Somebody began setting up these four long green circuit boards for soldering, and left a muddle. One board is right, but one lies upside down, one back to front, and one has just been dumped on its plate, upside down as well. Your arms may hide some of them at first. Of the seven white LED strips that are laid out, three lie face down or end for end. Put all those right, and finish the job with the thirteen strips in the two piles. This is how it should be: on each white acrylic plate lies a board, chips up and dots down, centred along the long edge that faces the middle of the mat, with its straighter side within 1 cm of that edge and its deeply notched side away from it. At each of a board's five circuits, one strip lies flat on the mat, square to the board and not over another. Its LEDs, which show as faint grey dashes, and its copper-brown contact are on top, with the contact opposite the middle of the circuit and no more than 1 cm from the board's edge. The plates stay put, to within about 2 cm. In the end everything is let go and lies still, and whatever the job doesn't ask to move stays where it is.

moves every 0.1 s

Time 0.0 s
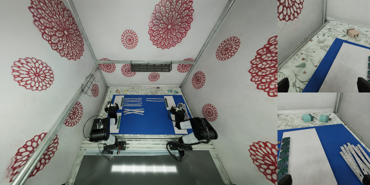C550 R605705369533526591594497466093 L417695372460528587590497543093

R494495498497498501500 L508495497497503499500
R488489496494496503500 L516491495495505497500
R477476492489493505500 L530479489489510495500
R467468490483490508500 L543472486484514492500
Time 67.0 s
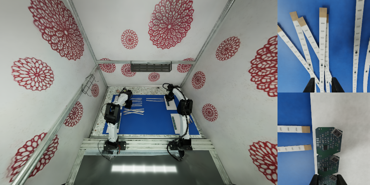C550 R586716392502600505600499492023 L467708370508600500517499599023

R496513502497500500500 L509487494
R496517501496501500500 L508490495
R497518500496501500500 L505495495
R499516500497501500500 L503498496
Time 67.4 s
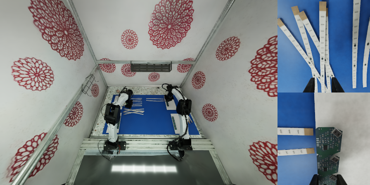C550 R585718392502600503600499492023 L469705369509600501519498598023

R500513501 L503498496
R500513501 L503498497
R500514501 L503498497
R500514500 L503498497
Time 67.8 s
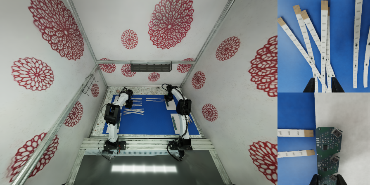C550 R584719392502600503600499491023 L469705368508600500518498598023

R500513500 L502498498
R500513500
R500512500
R500512500
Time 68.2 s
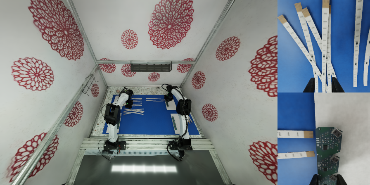C550 R584719392502600504600499491023 L470704368508600500518498598023

R500511499
R500508499
R500503500
hold
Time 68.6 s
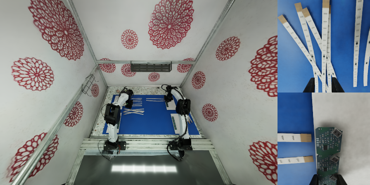C550 R584722392502600502600498491023 L470704368508600500518498598023

hold
hold
R500499500499500500518 L495504502501500501500
R500499500499500500518 L490508503501500502500
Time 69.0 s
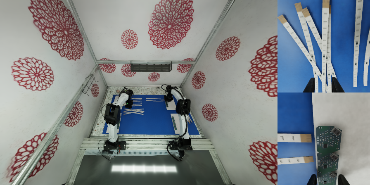C550 R584722392502600502600498491028 L470704368508600500518498598023

R500499500499500500513 L483517505501501505500
R500498500 L477525507502502508500
R500492501501500500500 L475531509503502509500
R500488501 L477534511503502509500
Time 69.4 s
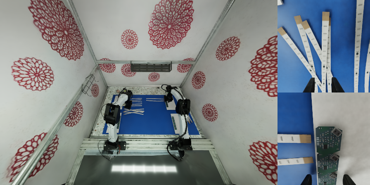C550 R584723392502600501600498491041 L466707369505600502518498598023

R500479501503500500500 L484533510503502507500
R500470502504500500500 L489533509502502505500
R510467494505500500482 L490532504500502504500
R519463487505499500482 L491529501498501504500
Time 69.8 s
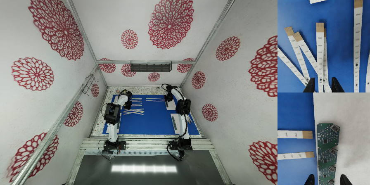C550 R585719391502600501600498491029 L464713370502600505519495598023

R536466468504497500490 L491525500497501504500
R550471458504496500500 L491522499497501504500
R560478450504494500500 L491520498497501504500
R561482452505493499500 L491518498498501503500
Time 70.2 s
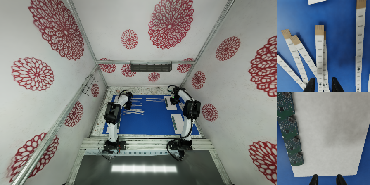C550 R597714376501600498600498491024 L464715371502600505519495598023

R558485453505490499500 L491518498497501503500
R556486453505489499500 L492517498497501503500
R555487454504488499500 L492516499498501503500
R553488454503489499500 L492516499498501503500
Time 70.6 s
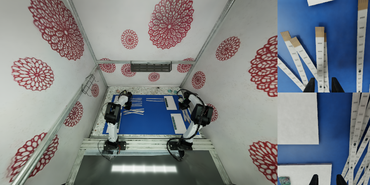C550 R615712358500600497600500494024 L464715371502600505519495598023

R543489463503489499500 L493514498498500503500
R533491469503489499500 L495510499
R520492481503490499500 L498504500
R511493489503492499500
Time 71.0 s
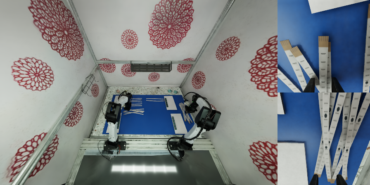C550 R629710347500600497600500499024 L462719370500600502520498598023

R504493496503494498500
R502493497503496498500
R501493498503497498500
R502493498503498498500
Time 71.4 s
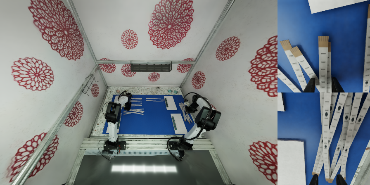C550 R629710346500600497600500502024 L462719370500600502520498598023

R502493498503498499500
R502493498503498499500
R501494499502498499500
R501496499
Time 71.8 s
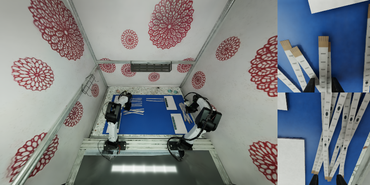C550 R629709346501600499600499505024 L462719370500600502520498598023

hold
hold
hold
hold
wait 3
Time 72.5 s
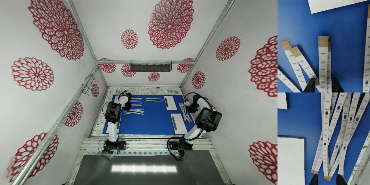C550 R629709346501600499600499505024 L462719370499600503520498598023

R500504498 L499500500500500500490
R500507496 L499500500500500500490
R500515492500499500500 L499500501500500500488
R500519490 L500500503501500500493
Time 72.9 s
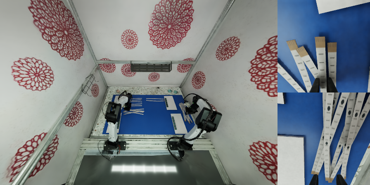C550 R629712343501600498600500505024 L462719368499600500520500598009

R501520493 L500495505
R503518498503498498500 L501491506
R505516505504498497500 L501481507
R505514508504498497500 L501471508
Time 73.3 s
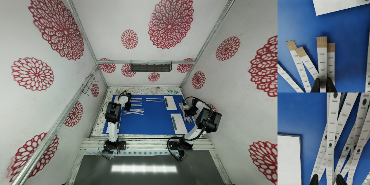C550 R629718341501600498600499506024 L462718370498600502520498598009

R505512508504499498500 L504465497
R503511506 L506464478
R501511502500499500500 L505468447496498498500
R499511500 L505469426496496497500
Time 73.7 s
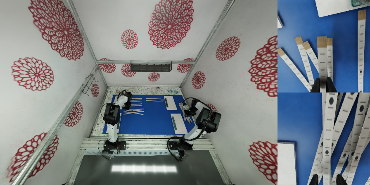C550 R630720342503600501600497506024 L461713369496600505520496598009

R499510499 L507475412497494497500
R498510498498500502500 L508480412498493497500
R499508498 L508487414498492496500
R499507499 L507492417499491496500
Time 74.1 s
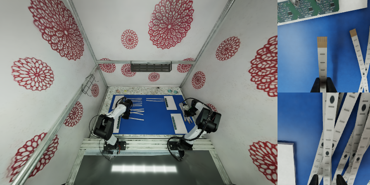C550 R630721342503600501600497507024 L461708338495600504517497599009

R499507500 L505498426498490496500
R498507500 L504502433498490496500
R498507500 L501508455497490497500
R498506500 L498513471497490497500
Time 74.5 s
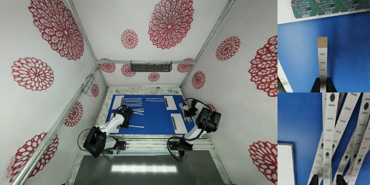C550 R630722341502600500600498506024 L461710321495600505512496599009

R499504501 L498514486497490497500
R499502501 L498514492498492496500
L498510495498493496500
L497509495498494496500
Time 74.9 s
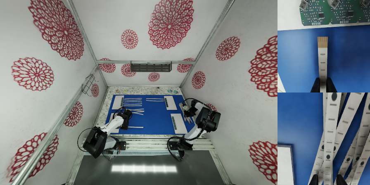C550 R630723341502600499600498507024 L459716318495600504505496600009

L499506494497496497500
L500503493497497497500
L502500493497498497500
L501498492497498497500
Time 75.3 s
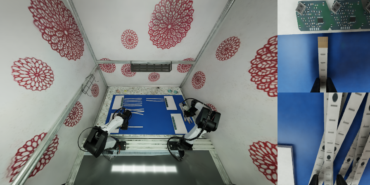C550 R629723341501600499600499507024 L458718319496600505502495600009

L502498491496498497500
L502497490496499497500
L502497490496499497500
L502497490496499497500
L502497490496499497500
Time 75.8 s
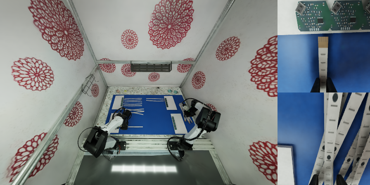C550 R629723341501600499600499507024 L458718319496600505501495600008

L502497491496499498500
L501498492497499499500
L501499495
L501499498
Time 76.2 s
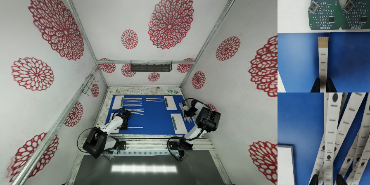C550 R629723341501600499600499507024 L458718317498600502500498600008

hold
hold
hold
hold
R500500500500500499489 L500500502
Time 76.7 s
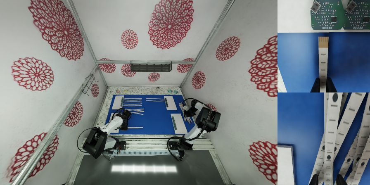C550 R629723341501600499600499507024 L458718317498600501500499600008

R500499500500500499489 L500500503
R500500500500500500488 L501500504
R501500499499500500494 L501500505
R501495500 L501500505
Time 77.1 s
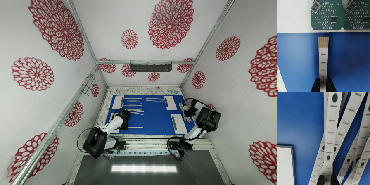C550 R629723341501600500600499507009 L458718317498600501500499600008

R500491501 L501500505
R501481501 L501500505
R501472501 L502500505
R491469507500494500500 L502499505
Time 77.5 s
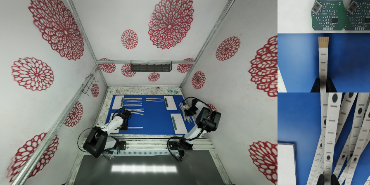C550 R630719343501600500600499507009 L458718317497600501500499600008

R479468513500488499500 L502498505
R458473523500476499500 L501498505
R442476533501466499500 L501499503
R434481539502460499500
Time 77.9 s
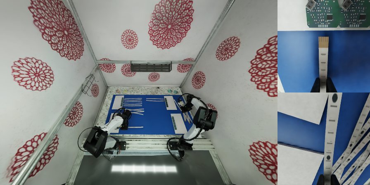C550 R618713352502600502595497532009 L458718318498600502500498600008

R433487540501458499500
R435495540500458499500
R435499539499458499500
R435498539499457499500
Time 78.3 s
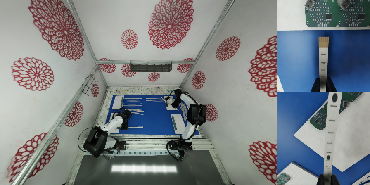C550 R596711367502600505571495570009 L458718318498600502500498600008

R435496540500457499500
R435497539500456499500
R435500537500456498500
R442505532498459498500
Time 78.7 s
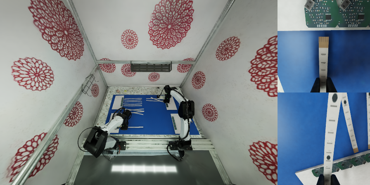C550 R575711385500600510533491594009 L458718318498600502500498600008

R449508527496462498500
R473514514493474498500
R492518502491483499500
R507519491490492499500
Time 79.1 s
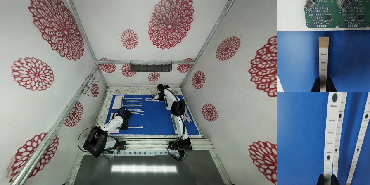C550 R565716393499600507506493600009 L458718318498600502500498600008

R511518491492496500500
R510515494495498500500
R508514494497499500500
R506513495
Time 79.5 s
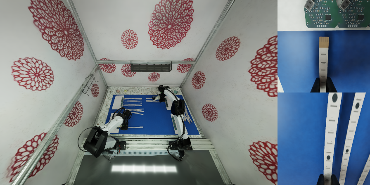C550 R568721391500600502504498600009 L458718318498600502500498600008

R504509497
R503501501
R502498501
R502496500
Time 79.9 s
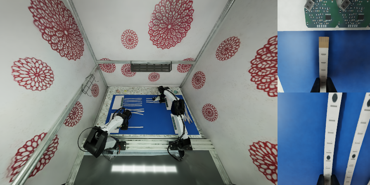C550 R569723391500600502503498600009 L458718318498600502500498600008

R502495500
R502495499
R501495499
R500495499
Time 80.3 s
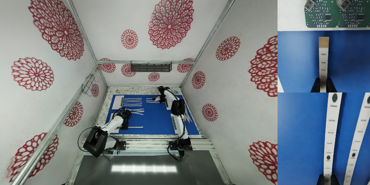C550 R569723391500600502504498600009 L458718318498600502500498600008

R500495499
R499494499
R500495499
R500495500
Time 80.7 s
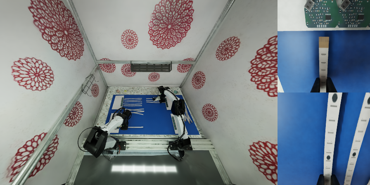C550 R569723390499600502503498600009 L458718318498600502500498600008

R500496500
hold
hold
hold
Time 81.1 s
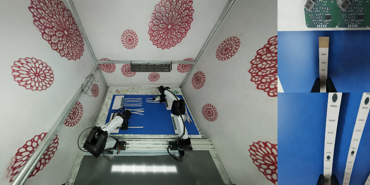C550 R569722391499600502503498600009 L458718318498600502500498600008

R500500500499500500515 L499500500500500500515
R500500500499500500515 L499500500500500500515
R500500501500500500510 L500500499500500500511
hold
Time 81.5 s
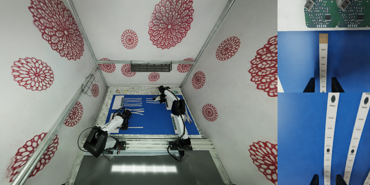C550 R569722390499600502503498600023 L458718318498600502500498600023

R500498501 L500496500
R500494501501500501500 L500492500
R500485502503500501500 L501482501
R500477502504500501500 L500474501
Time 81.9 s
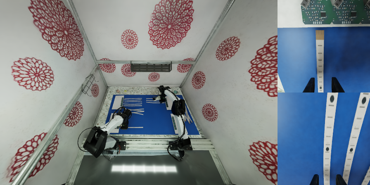C550 R569721391499600502504498600023 L459716319498600503500497600023

R509472496504506501500 L504474511
R518470491504511501500 L507477520
R538478477503523501500 L514487539498499500500
R554489468501533501500 L519495553
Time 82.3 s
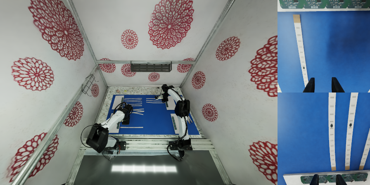C550 R576712385498600504515496599023 L463707330499600504499496600023

R563498465500540501500 L524499564499498500500
R564499470502543501500 L526500568
R562500471503544500500 L527499570501498499500
R561500469503544500500 L525499569501497499500
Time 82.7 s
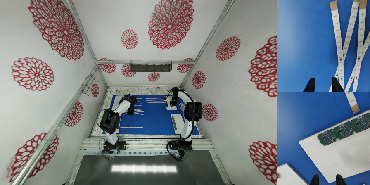C550 R597711370499600502555499584023 L473707354500600506498494600023

R561499468503544500500 L524499567
R563499467503544499500 L523500564499497500500
R563500466502544499500 L521501559498497500500
R563500465501544499500 L518503554497497501500
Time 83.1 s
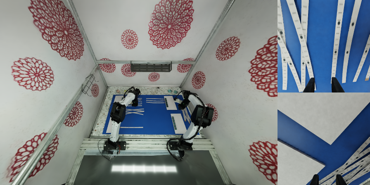C550 R617709357500600503586499551023 L484706380502599511497489599023

R560501466500542499500 L513503540495497501500
R557501467500539499500 L508505528494497502500
R545502473500532499500 L500506508492497502500
R535502478499526499500 L496506497492497503500
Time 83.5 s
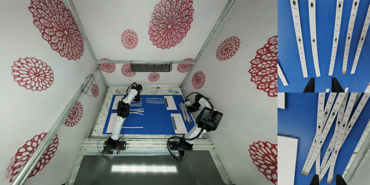C550 R635708347501600503599499514023 L489705393503599513496487599023

R520503486499517499500 L493507490492497502500
R510503492499510499500 L494507491494497502500
R503503496499506499500 L495507494495498501500
R501503497499504499500 L496507496496498501500
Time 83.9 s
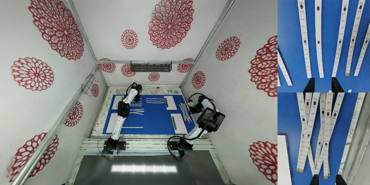C550 R638708345501600503600499504023 L488705392501600510496490599023

R500503498 L496507496497498501500
R500503499 L496508497497498501500
R500503499 L497508497497498501500
R500503498 L497508497497498501500
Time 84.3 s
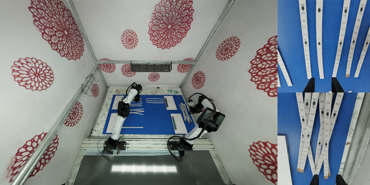C550 R638708345501600503600499502023 L488706391501600509495492600023

R500503498 L498506497
R500502498 L499502498
R501501500
R502500501
